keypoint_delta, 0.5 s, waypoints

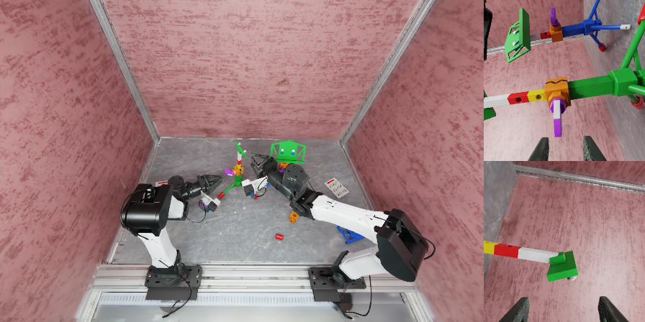R 58 565 461, -69 3 73, -13 -99 -8, 60. L -79 706 468, 87 3 49, -10 99 13, 30. Camera 863, 2 78 63, 100 -3 0

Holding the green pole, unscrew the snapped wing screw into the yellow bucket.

R500500500501504501500496500 L501495501499498504499490499
